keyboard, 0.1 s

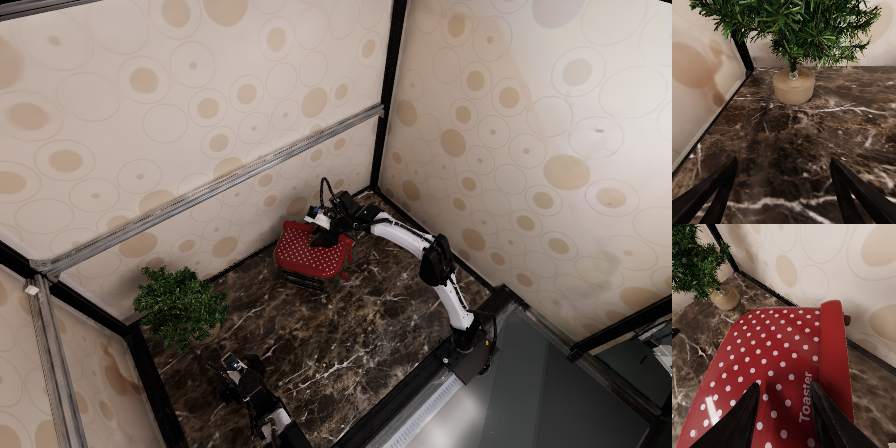R -72 930 644, -78 62 0, 12 15 98, 51. L -311 1051 235, -71 44 55, 65 11 75, 95. Camera 1133, 0 80 61, 100 -1 0

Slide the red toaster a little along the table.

R> f1
